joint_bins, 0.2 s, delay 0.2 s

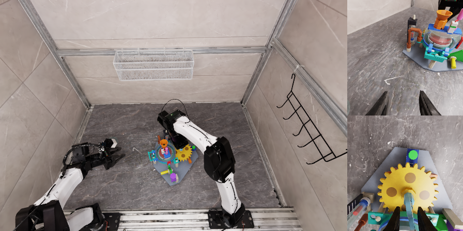R joints 38 121 109 -81 13 104, 329 -90 122, 8 -21 -98, -92 -40 1, 25. L joints 12 67 29 -13 55 44, 283 221 137, 53 -73 -43, -81 -59 1, 39. Camera -104 -50 896, 64 0 -77, -2 -100 -1

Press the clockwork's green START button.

128 128 133 123 128 128 72 128 128 128 128 128 128 110
